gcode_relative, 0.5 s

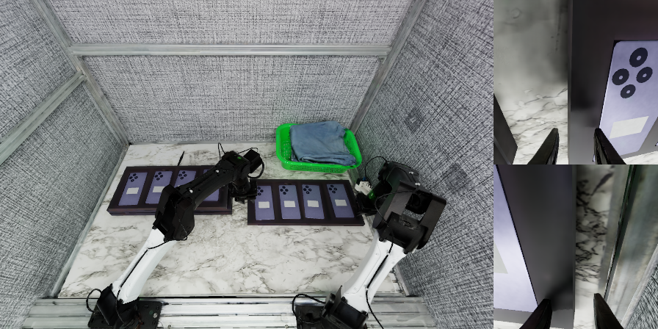R 352 -510 27, -6 10 -99, 2 -99 -10, 39. L 391 -52 37, -3 -20 -98, 4 -98 20, 36. Camera -47 -58 800, 64 2 -77, 3 -100 0

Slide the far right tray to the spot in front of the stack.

T1 G91 G1 X-0.2 Y-0.5 Z0.1 A0.0 B0.0 C0.0 S39.7
T2 G91 G1 X-2.0 Y1.6 Z-6.6 A0.5 B0.5 C0.0 S35.8
